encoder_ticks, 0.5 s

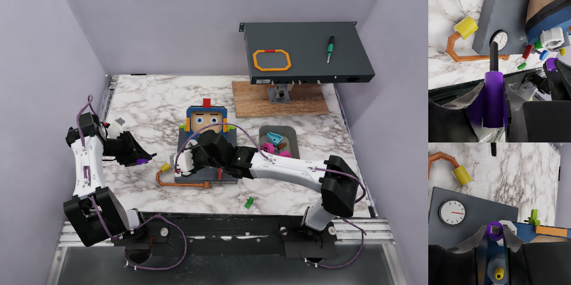R joints 64 95 70 -6 -3 -52, 230 123 188, 32 79 -52, 75 12 65, 19. L joints 22 75 62 -70 42 -7, 222 277 176, 34 -56 -75, 32 -68 66, 22. Camera -164 42 956, 49 -1 -87, -1 -100 1
2771,3124,2846,1975,2009,1452,19,2299,2897,2755,1257,2523,1964,22

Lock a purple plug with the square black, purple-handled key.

2767,3137,2846,2023,2002,1447,5,2299,2896,2755,1257,2523,1964,9
